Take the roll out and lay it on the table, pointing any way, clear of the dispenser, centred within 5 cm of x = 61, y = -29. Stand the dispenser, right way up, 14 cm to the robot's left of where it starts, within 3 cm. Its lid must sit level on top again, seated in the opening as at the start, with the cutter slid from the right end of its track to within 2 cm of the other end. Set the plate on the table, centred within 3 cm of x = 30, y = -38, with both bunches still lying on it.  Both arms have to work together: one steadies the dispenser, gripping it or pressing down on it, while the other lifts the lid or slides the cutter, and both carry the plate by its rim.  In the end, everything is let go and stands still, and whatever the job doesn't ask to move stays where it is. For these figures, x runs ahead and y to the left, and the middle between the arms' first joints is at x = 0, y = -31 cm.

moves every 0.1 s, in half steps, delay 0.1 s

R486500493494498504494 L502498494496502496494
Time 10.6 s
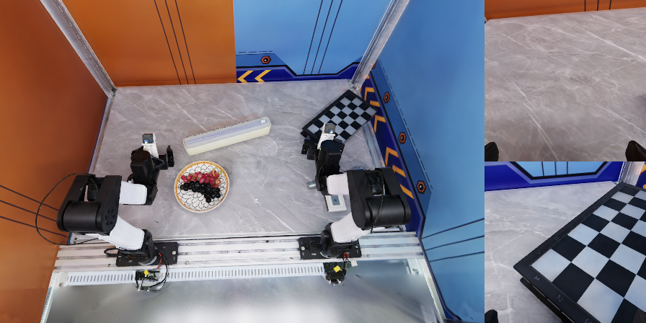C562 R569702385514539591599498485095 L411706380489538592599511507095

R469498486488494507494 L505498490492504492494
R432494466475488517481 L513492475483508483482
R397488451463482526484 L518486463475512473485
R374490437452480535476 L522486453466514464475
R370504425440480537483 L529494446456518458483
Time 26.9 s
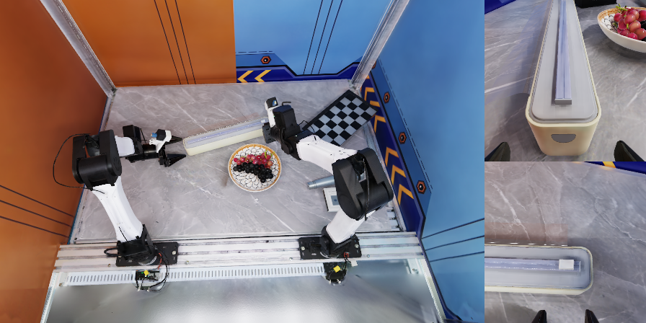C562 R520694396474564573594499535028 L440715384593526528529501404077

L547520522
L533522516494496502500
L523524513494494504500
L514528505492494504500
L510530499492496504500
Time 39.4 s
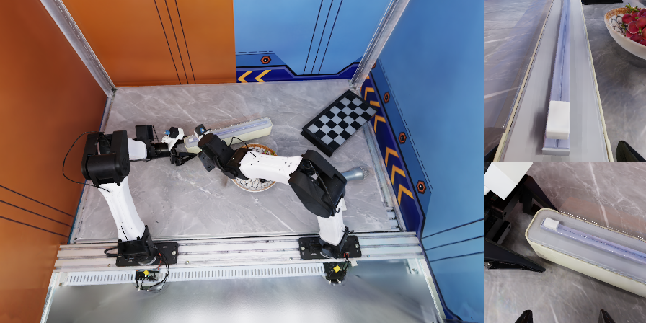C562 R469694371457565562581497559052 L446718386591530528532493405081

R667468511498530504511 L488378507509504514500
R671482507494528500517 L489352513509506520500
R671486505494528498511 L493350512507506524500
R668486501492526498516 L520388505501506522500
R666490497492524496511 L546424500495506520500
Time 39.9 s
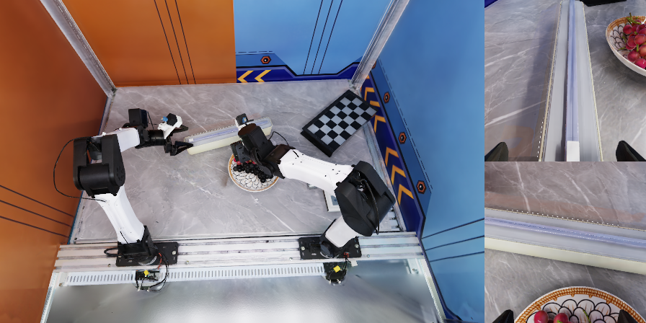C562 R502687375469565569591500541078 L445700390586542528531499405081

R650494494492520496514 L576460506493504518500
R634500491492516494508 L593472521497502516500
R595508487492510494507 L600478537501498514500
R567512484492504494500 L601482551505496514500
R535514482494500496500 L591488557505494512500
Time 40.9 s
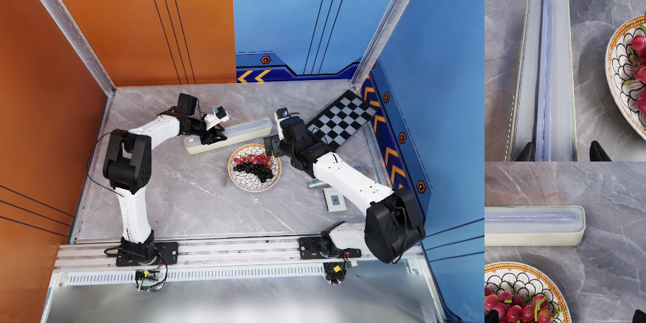C562 R527685375479569570596499529094 L478707394575564518526496404036

R512504493 L501456524510496491500
R506502496 L501456522510498491500
R504502498 L501456522510498491500
L501456522510500491500
L505458518510500491500
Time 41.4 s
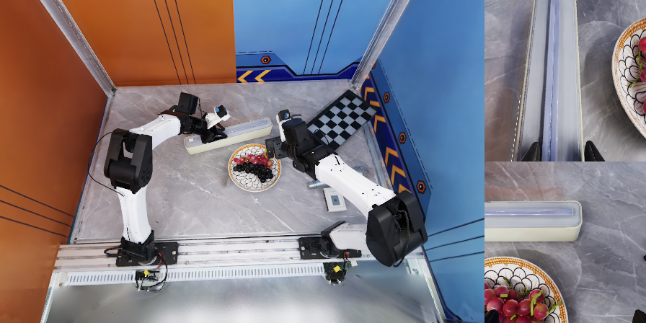C562 R528686374479569570596499529094 L478706395575564519528497404034

L503466512508500492500
L500476504504500494500
L498480502
L498484500
L500484500
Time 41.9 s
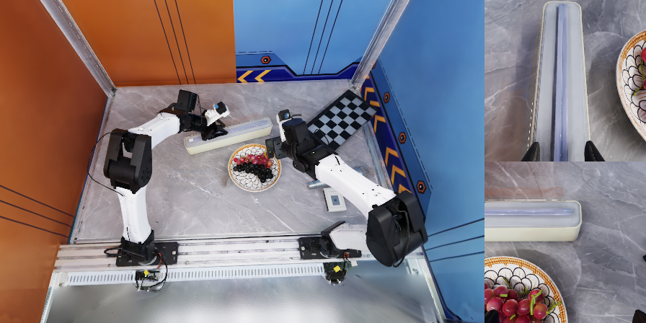C562 R528685374480569570596499529094 L479703397576561521528498404034

L502486500
L502486500
L500490500
L500496500
hold
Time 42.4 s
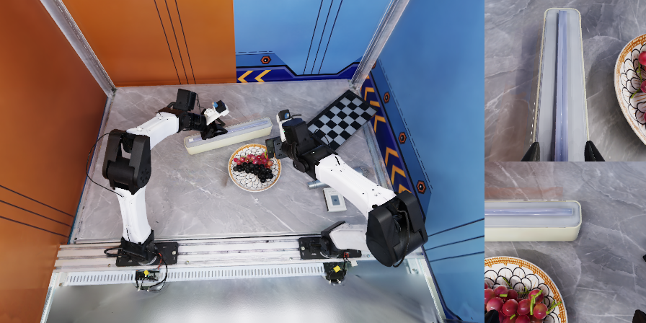C562 R528685374480569570596499529094 L479701397577561521528499404034

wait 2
L500506500
L500510500
L498520502
L498532502
L498544502500502502495
L496558500498502502495
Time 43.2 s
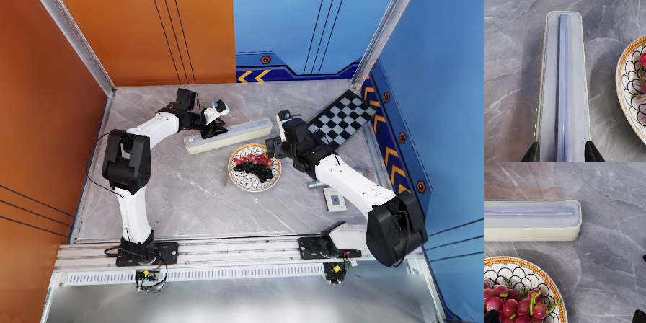C562 R528685374480569570596499529094 L479700398577559523528501404032

L496572496494500504500
L494586492490500507500
L493592490488500509500
L493590490488500509500
L493580488490500509500
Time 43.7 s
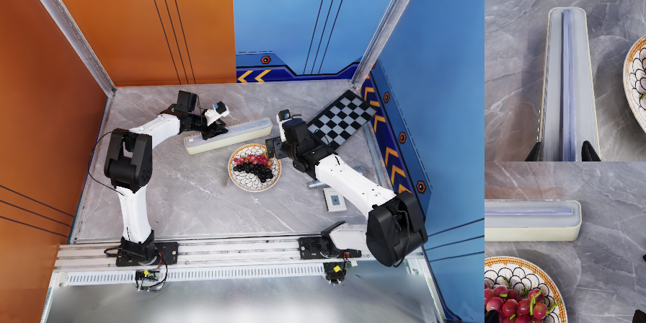C562 R528685374480569570596499529094 L479705399577559523528501404030

L493572490492500508500
L493566490492500508500
L493562490492500508500
L493562488492500508500
L493562488492500508500
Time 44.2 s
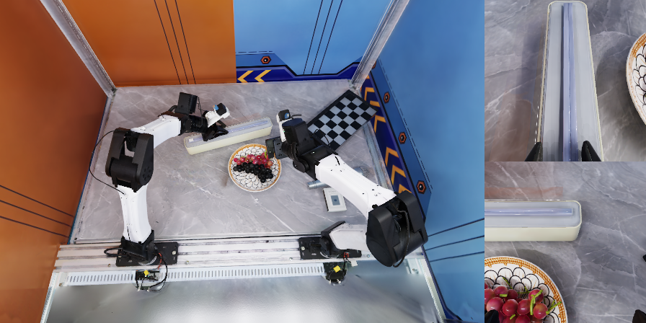C562 R528685374480569570596499529094 L479706399577559523528502404030

L493562488492500508470
L493554488492500508470
L493546490492500508488
L491546490492500508489
L491544490492500508489
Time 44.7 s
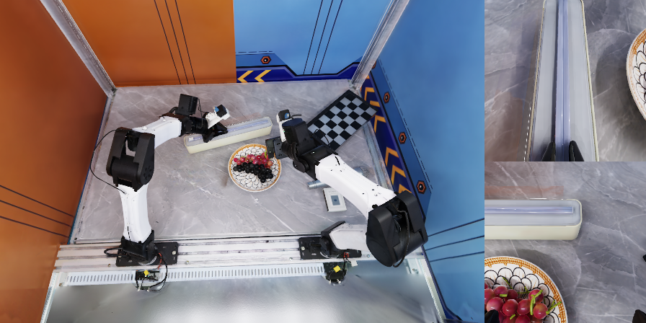C562 R528685374480569570596499529094 L479708398578559522527501404011

L493546490492500508489
L491538490492498508490
L491532490492498508490
L491512490492498508490
L491494490492498506490
L491470490492498506490
L492448492494498504490
L492436492494498504490
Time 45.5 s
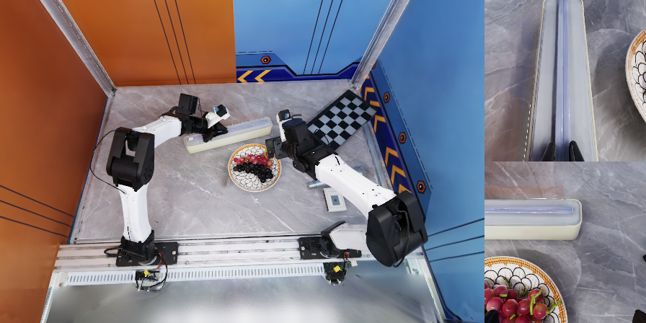C562 R528685374480569570596499529094 L479707398577560521527500404011

L494426492498498502490
L494426494
L498426496
L500430500506500496490
L500434502508502494490
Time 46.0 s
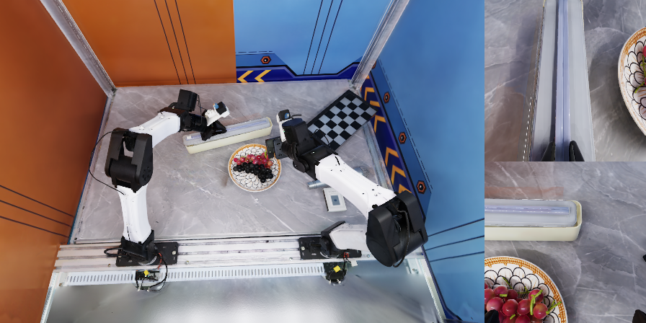C562 R528685374480569570596499529094 L478704397575563519528496404011

L502436504510502493490
L502436504510502493490
L502436504510502493490
L502436504510502493490
L504442506510502493490
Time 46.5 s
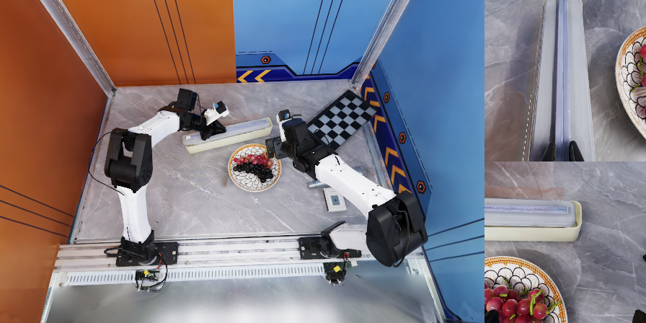C562 R528685374480569570596499529094 L478700397575563520528497404011

L504458506510502493490
L502482502
hold
L500508500
L500510500
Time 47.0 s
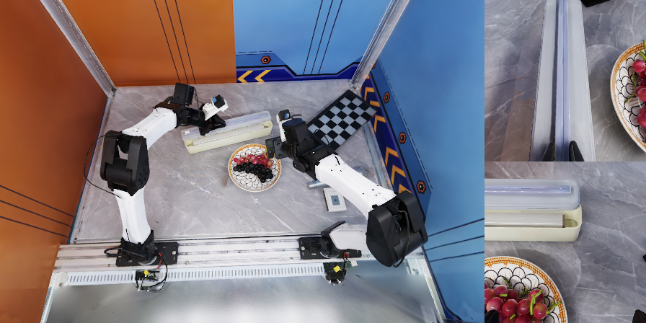C562 R528685374480569570596499529094 L478695397577560521527500404011

L502510500
L500510500
L500510498
L500510498
L500512496
L500510498
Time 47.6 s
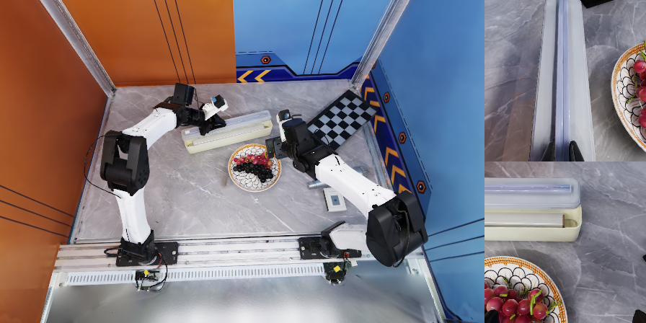C562 R528685374480569570596499529094 L478695398577560522527500404011

L500508498
L500506500
L500504500
L500504500
L500504500
L500504500
L500504500
L488504501498496502490
L474504503498492500490
L438504509498484500490
L409498517500476500490
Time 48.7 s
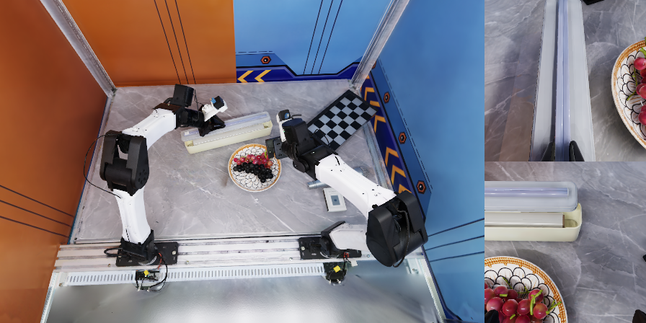C562 R528685374480569570596499529094 L475698397576561522529498404011

L387484524502470500490
L379466528508468500490
L381458528510468499490
L381462526510466501490
L381468524508466502490
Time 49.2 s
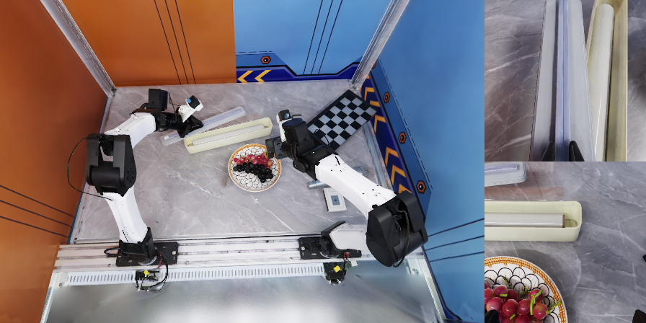C562 R528685374480569570596499529094 L451700402570561536548497412011

L379474524506466502490
L377474527506466502490
L375474527506466504490
L377476525504466504490
L379478524504466504490
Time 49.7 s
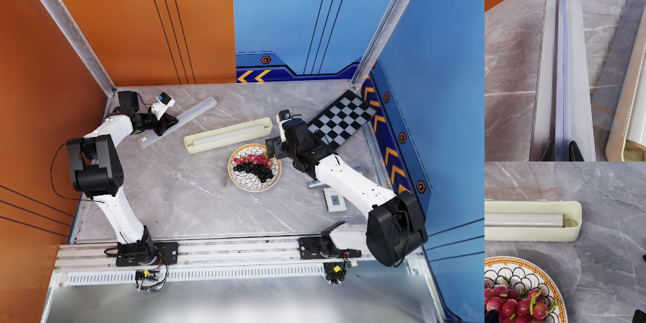C562 R528685374480569570596499529094 L423699406560561552568496426011

L391490524504468504490
L399500527506470504490
L419526526504476504490
L435554523502480504490
L451580517498484502490
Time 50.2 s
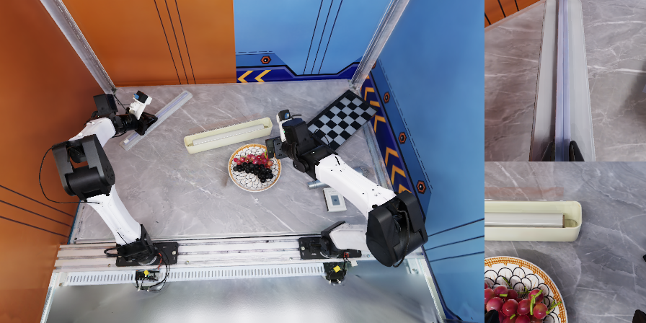C562 R528685374480569570596499529094 L407701410551559562578499437011

L460590510498486502490
L468578510500488502490
L473562513502490504490
L481542515504492504490
L485534513504494504490
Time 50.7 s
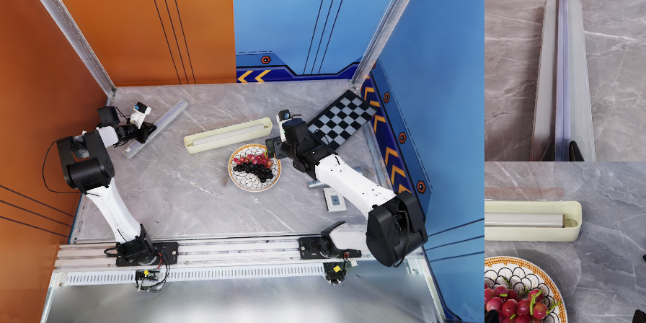C562 R528685374480569570596499529094 L402716410549560563580498440011

L488526509502494504490
L488522507500494504490
L488516505498494502490
L490514503498494502490
L490514501496494502490
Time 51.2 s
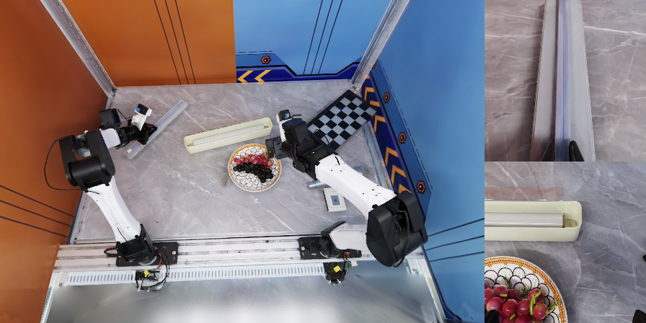C562 R528685374480569570596499529094 L402718411548559564580500440011

L490514501496494502490
L492514500496494502490
L492514500496494502490
L492512500
L494508500
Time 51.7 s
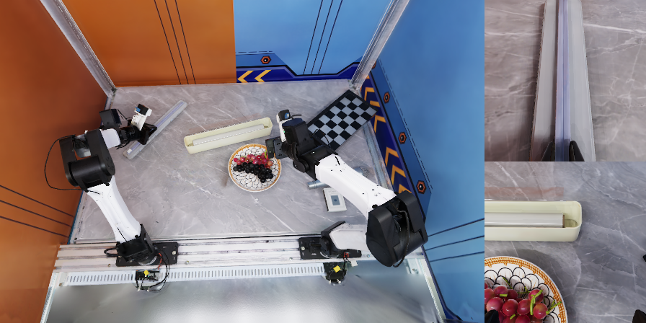C562 R528685374480569570596499529094 L401718411547560565581500441011

L496508498
L498508496
L498508496
L498508496
L498508496
L498508496
L498508496
L500508496
L500506496
L500506496
L500506496
L500506496
L500506496
L500506496
L500506496
L500506496
L500506496
L500500496498500498521
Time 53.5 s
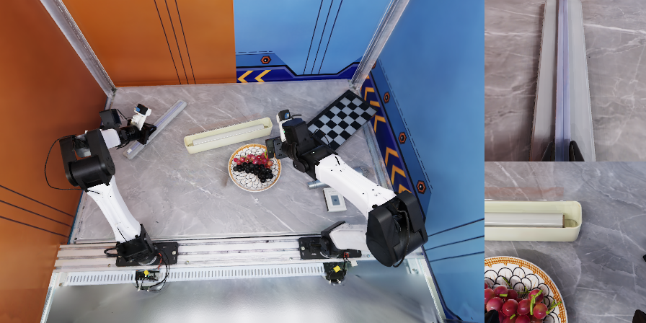C562 R528685374480569570596499529094 L401719412547560565581500442011

L500496496498500498521
L502486498498500498517
L502480500
L500454500
L500428502
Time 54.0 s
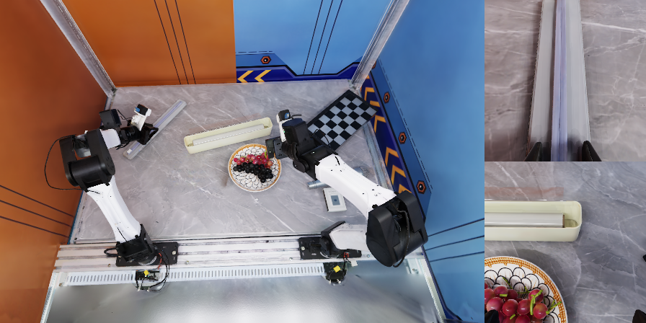C562 R528685374480569570596499529094 L401719411547560565581499442031

L502398500
L502372502506502500500
L516360501518516497506
L530354498528526493506
L557378477535546482512
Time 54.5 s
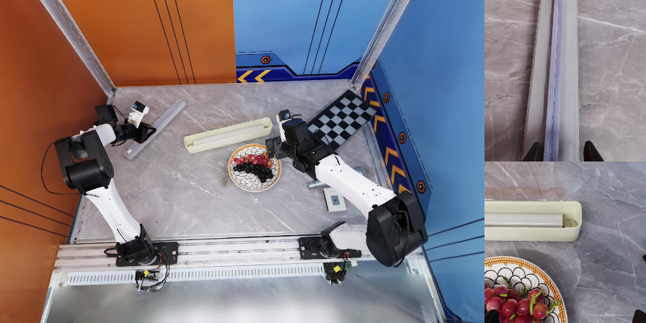C562 R528685374480569570596499529094 L401712407547566559582493443036

L580404458541564474509
L595420445544574468514
L603430434546580463510
L601448433544576464514
L595464435540570464510
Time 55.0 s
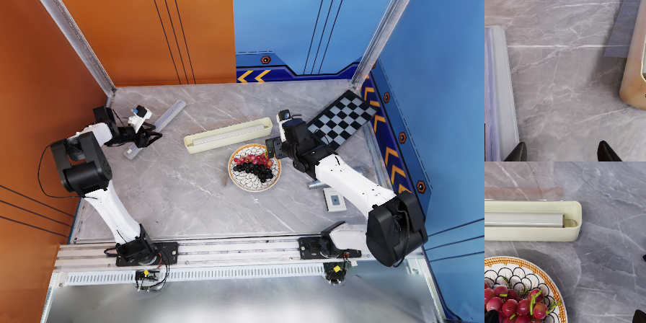C562 R528685374480569570596499529094 L414708395575551542554490416058

L581470448538556468513
L572470456536544470509
L560478469533530476512
L551490481529520480508
L541496488525510485509
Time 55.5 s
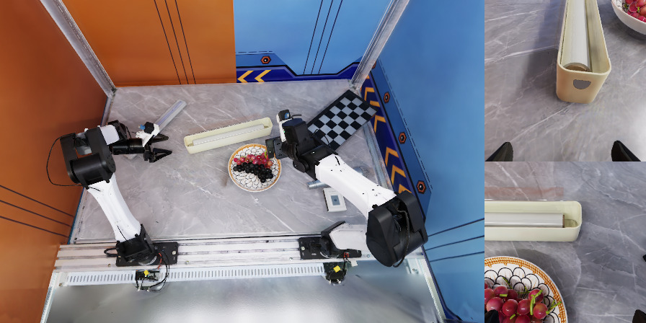C562 R528685374480569570596499529094 L424715383589538525530493405079

L534502494521506487505
L526490507521504489505
L521480517523502489500
L519468521521502489500
L517464519519502487500
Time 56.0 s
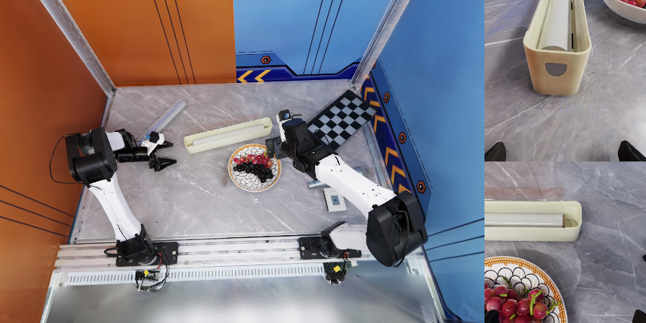C562 R528685374480569570596499529094 L426721380589538525529495404084

L517460521517502487500
L517458519515502487500
L517458519515502487500
L517458517515502487500
L515462517513502487500
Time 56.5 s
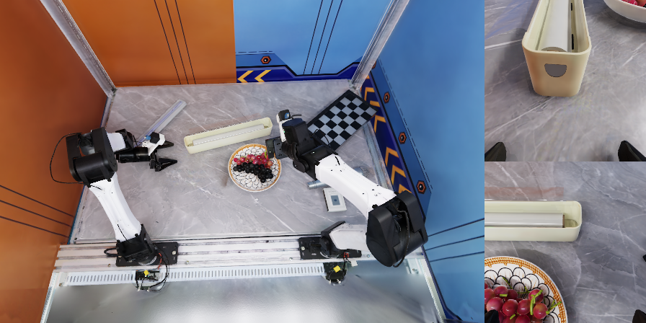C562 R528685374480569570596499529094 L427720381590536525528497404084

L509466516512500491500
L503472514510500493500
L499478510508500498500
L496484508
L498490502
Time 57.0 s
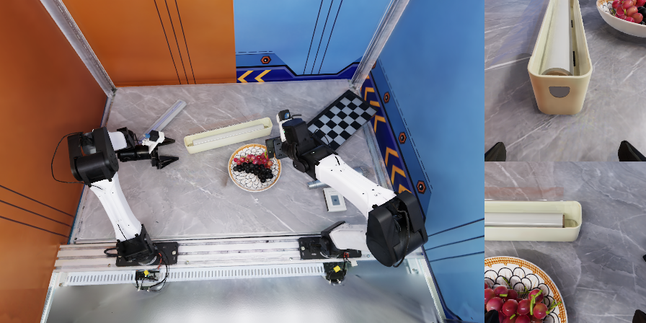C562 R528685374480569570596499529094 L429717383592530526528499404084

L498494500
L498494498
L498496498
hold
hold
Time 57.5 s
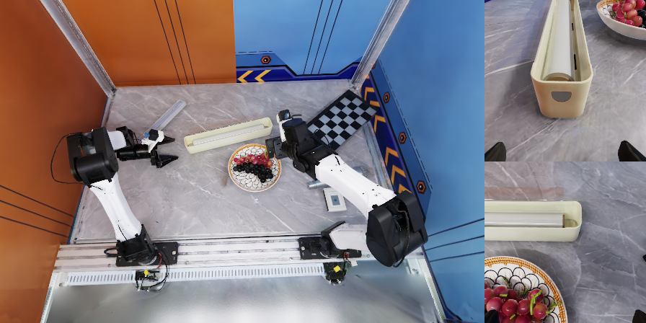C562 R528685374480569570596499529094 L429715383592530526528500404084

hold
hold
L504504502
L510504503
L527506511
L543510512498502500500
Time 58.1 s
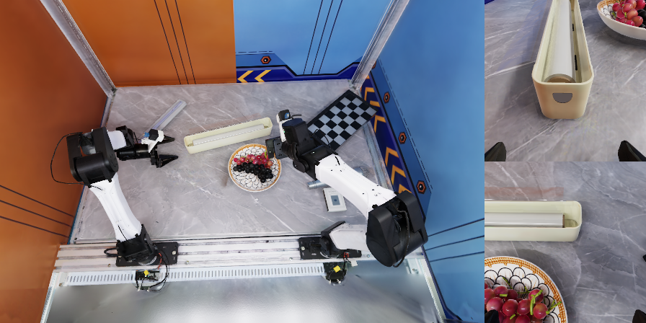C562 R528685374480569570596499529094 L429715384592530527528502404084

L557514513496504500496
L559516517
L555514519496498498494
L553514519
L545510522500496500495
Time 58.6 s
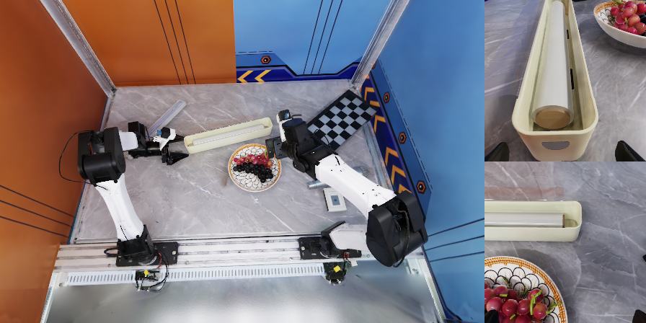C562 R528685374480569570596499529094 L441717386593530523524499403078

L539510522
L525508521502494502500
L517510515500494504500
L509510510500494504500
L504508508
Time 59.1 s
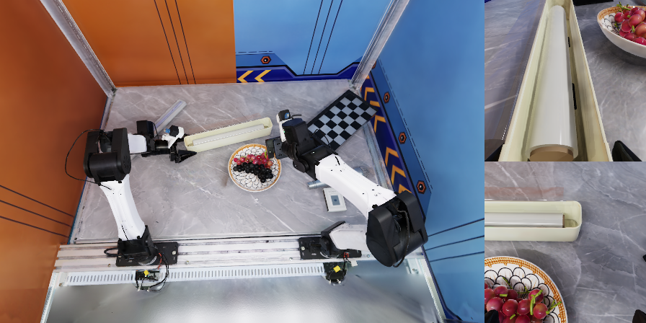C562 R528685374480569570596499529094 L447717388593529523524499403075

L502508504
L502510502
L502510500498498504469
L502510500498498504469
L502508500500498502484
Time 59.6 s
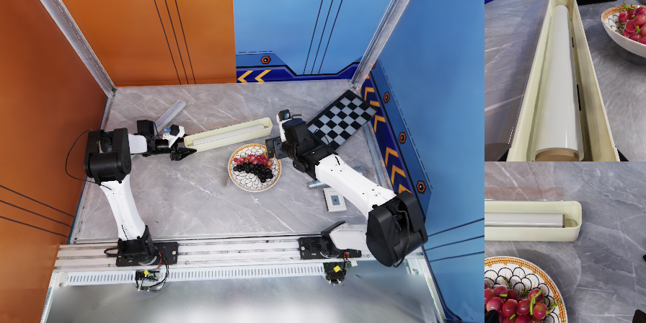C562 R528685374480569570596499529094 L447717389593529524525499403051

L502508500500498502494
L502508500500498502494
L500508500498500502494
L500506500500500502504
L500506500
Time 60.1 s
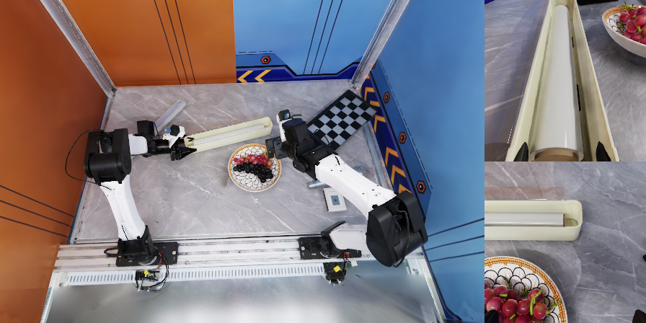C562 R528685374480569570596499529094 L447717389592529525526500403051

L500506500
L500506500
L500506500
L500506500
L500506500
L500506500
L500506500
L500506500
L500506500
L500504500
L500504498
L500504498
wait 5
L500498500
L502494502
R496504506500496500500 L504480506
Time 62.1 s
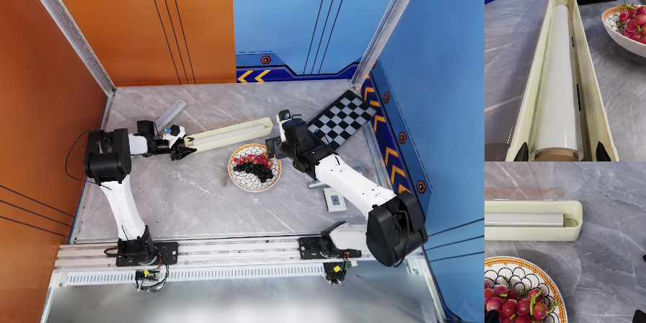C562 R528685374480569570596499529094 L447717389592529525526500403051

R493506514500494500500 L507468510
R484514533500486500500 L509462516500494500500
R475520549500478500500 L509458520502486502500
R465518564504472502500 L509460524504478500500
R458510570508466504500 L508460530506470500500
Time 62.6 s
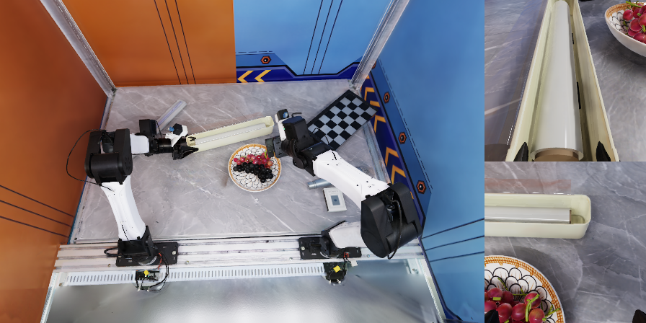C562 R527691379476572565594500535094 L449717389591533527529499404052

R452504573510464503500 L506460540510466499500
R450504573510462503500 L502460546510462499500
R450506573510462503500 L501460548512460499500
R452510571510462503500 L499460550514458499500
R454514569508460504500 L497462550514456499500
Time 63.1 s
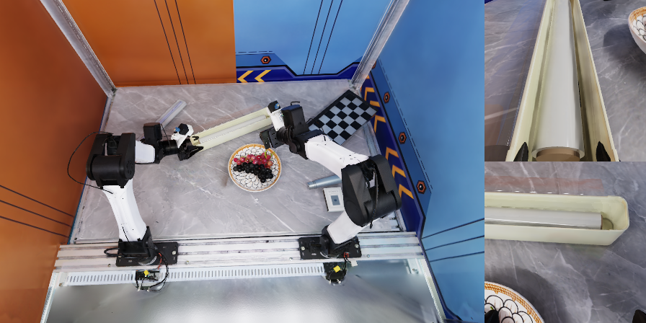C562 R521695392463570561586501552094 L453717392584535541544501410052

R454514569508460504500 L495462550516456499500
R453516567508460504500 L493464550514454501500
R453518565506460504500 L493466548514454501500
R455522560506460502500 L490466547514454501500
R457526558504462502500 L488468545514454499500
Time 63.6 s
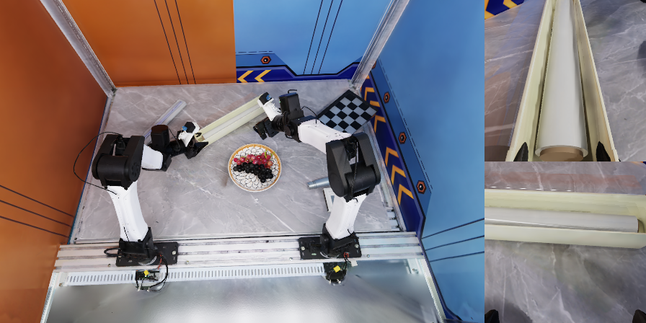C562 R513699408448567553572500570094 L457717398571535561562508422052

R459530554500462502500 L486470543512454499500
R461536550498462500500 L486472543512454497500
R462540546498462500500 L486472541512454495500
R464544540496464500500 L486474539512454495500
R464548530494468500500 L486478535516458501500
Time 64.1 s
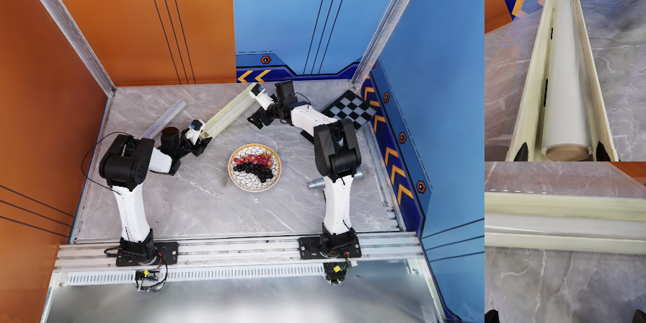C562 R506703422438565544557498582094 L459716403554536576577515438052

R463550524494472500500 L484480533520464507500
R463550514492478500500 L481484527529472520500
R462552508492484500500 L481488521536480534500
R460552504492488498500 L479490517541486550500
R460552504494492498500 L477494511541490560500
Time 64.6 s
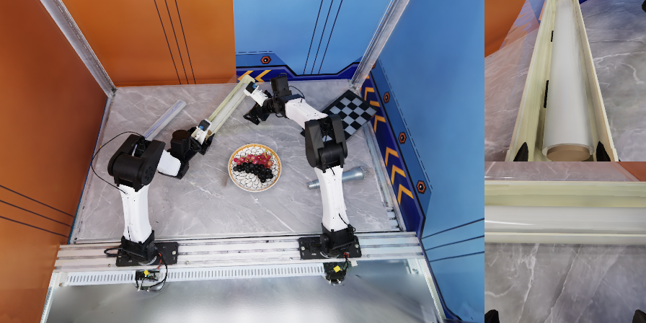C562 R503708428435565539551499586094 L460715406541531586579536450052

R454552502494492500500 L474492507540492566500
R452552503494494500500 L474492505538494570500
R456550504496496500500 L472490505538494572500
R462546506 L470490506536494572500
R470538506 L468492504538494574500
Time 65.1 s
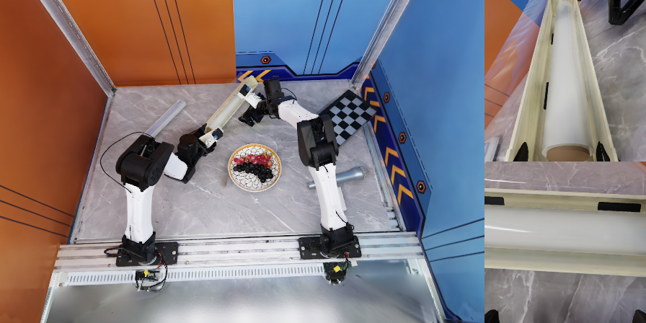C562 R496715429434566537548500588094 L461713406531524592553576462052

R476530507 L470494504536494574500
R482524505 L472496501536496574500
R486520503 L472498501536496572500
R488522501 L474498501533498564500
R488524499 L476496501531498558500
